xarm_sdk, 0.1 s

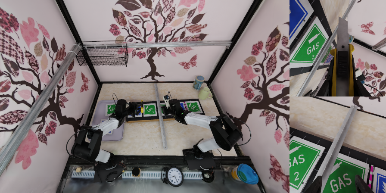R 353 -135 104, 77 27 -58, 34 -94 2, 54. L 337 56 156, 50 -80 -35, 46 -10 88, 40. Camera -148 54 902, 61 -4 -79, -10 -99 -3
right.set_servo_cartesian([352.8, -134.9, 103.8, 178.1, -54.8, 21.3])
right.set_gripper_position(492)
left.set_servo_cartesian([337.0, 55.7, 155.7, 111.5, 18.1, 38.9])
left.set_gripper_position(360)

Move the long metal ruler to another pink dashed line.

right.set_servo_cartesian([349.7, -120.2, 104.8, 179.0, -54.9, 11.7])
right.set_gripper_position(423)
left.set_gripper_position(0)
